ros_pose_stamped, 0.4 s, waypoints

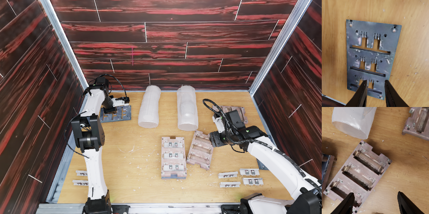R 293 -210 155, 47 12 -88, 25 -97 1, 62. L 517 338 85, 25 -10 -96, -94 -26 -22, 23. Camera -111 57 890, 63 0 -78, 0 -100 -1
right_pose: {position: {x: 0.2934, y: -0.2099, z: 0.1549}, orientation: {x: -0.961, y: -0.124, z: -0.246, w: 0.029}}
right_gripper: {position: 0.0622}
left_pose: {position: {x: 0.5169, y: 0.3378, z: 0.0853}, orientation: {x: -0.782, y: 0.608, z: -0.131, w: 0.036}}
left_gripper: {position: 0.0230}

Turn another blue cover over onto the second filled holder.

right_pose: {position: {x: 0.2935, y: -0.2099, z: 0.1551}, orientation: {x: -0.961, y: -0.124, z: -0.246, w: 0.029}}
right_gripper: {position: 0.0620}
left_pose: {position: {x: 0.5474, y: 0.3562, z: 0.0448}, orientation: {x: -0.737, y: 0.668, z: -0.102, w: 0.035}}
left_gripper: {position: 0.0225}
